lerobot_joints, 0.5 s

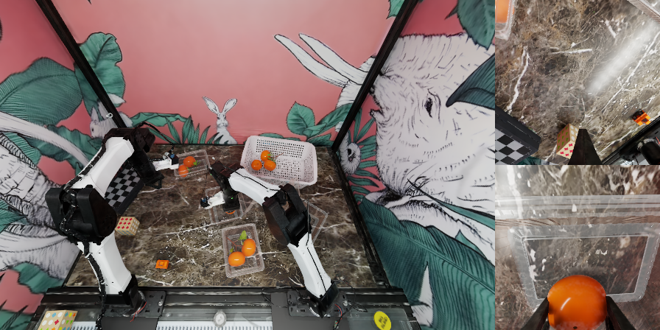R joints 42 131 107 -61 -3 -64, 344 10 36, 3 10 -99, 97 25 6, 49. L joints 1 115 110 -89 6 47, 363 280 160, -7 -12 -99, -74 -66 13, 0. Camera -52 -59 798, 64 -1 -77, 0 -100 1
{"right_j1.pos": 41.6, "right_j2.pos": 130.7, "right_j3.pos": 107.0, "right_j4.pos": -60.6, "right_j5.pos": -3.2, "right_j6.pos": -63.8, "right_grip.pos": 52, "left_j1.pos": 0.8, "left_j2.pos": 114.8, "left_j3.pos": 109.6, "left_j4.pos": -88.7, "left_j5.pos": 6.1, "left_j6.pos": 47.3, "left_grip.pos": 0}

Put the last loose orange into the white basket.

{"right_j1.pos": 41.6, "right_j2.pos": 130.6, "right_j3.pos": 121.6, "right_j4.pos": -76.6, "right_j5.pos": -2.9, "right_j6.pos": -63.6, "right_grip.pos": 48, "left_j1.pos": 0.8, "left_j2.pos": 114.8, "left_j3.pos": 109.6, "left_j4.pos": -88.7, "left_j5.pos": 6.1, "left_j6.pos": 47.3, "left_grip.pos": 0}
